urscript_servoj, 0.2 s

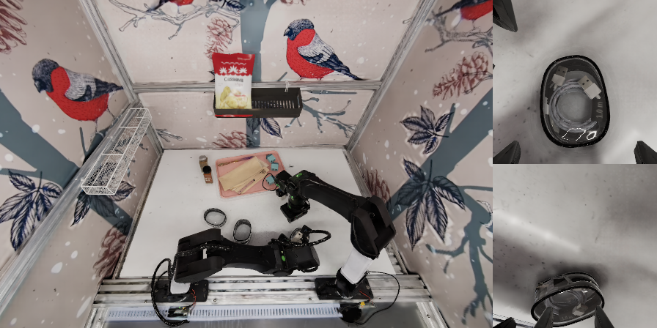R joints 33 101 77 -72 0 6, 243 -141 94, -9 -6 -99, 47 -88 1, 30. L joints -83 110 70 -17 -28 -35, 134 -138 71, 53 -41 -74, -63 -78 -2, 92. Camera -122 56 887, 65 0 -76, -1 -100 -1
servoj([0.5844, 1.7552, 1.3402, -1.2554, 0.0086, 0.1061]) # right
rq_move(174) # right
servoj([-1.4422, 1.9229, 1.2274, -0.3047, -0.4969, -0.6122]) # left
rq_move(0) # left

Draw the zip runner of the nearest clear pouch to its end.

servoj([0.5819, 1.7596, 1.3412, -1.2560, 0.0033, 0.1022]) # right
rq_move(171) # right
servoj([-1.4516, 1.8795, 1.2339, -0.3315, -0.5186, -0.6208]) # left
rq_move(1) # left
